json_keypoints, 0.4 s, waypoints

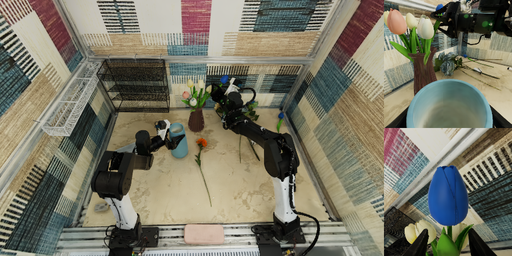R 619 -75 297, 96 26 6, 24 -71 -66, 50. L 423 125 189, 57 -82 0, -82 -57 1, 77. Camera -115 65 884, 62 -1 -78, -2 -100 0
{"right": {"points": [503.0, -106.6, 289.2, 610.3, -50.6, 319.9, 626.8, -100.2, 273.8]}, "left": {"points": [354.5, 224.2, 188.3, 382.7, 97.9, 189.4, 462.5, 153.0, 188.0]}}

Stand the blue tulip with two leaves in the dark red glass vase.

{"right": {"points": [506.0, -108.2, 295.5, 618.3, -66.9, 312.7, 625.0, -87.2, 293.7]}, "left": {"points": [354.4, 224.3, 188.3, 400.0, 109.9, 189.0, 445.3, 141.2, 188.3]}}
